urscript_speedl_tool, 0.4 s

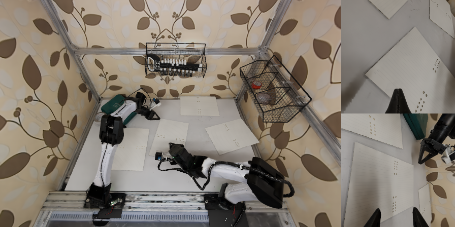R -5 760 382, -41 54 74, 10 -78 62, 42. L -91 819 634, 76 65 -2, 40 -50 -77, 0. Camera 884, -1 77 64, 100 1 0

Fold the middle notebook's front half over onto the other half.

speedl(in_tool([-0.010, -0.049, 0.015, 0.46, 0.03, 0.21]), a=5) # right
rq_move(100) # right
speedl(in_tool([0.072, 0.013, 0.066, 0.11, 0.24, 0.20]), a=5) # left
rq_move(255) # left
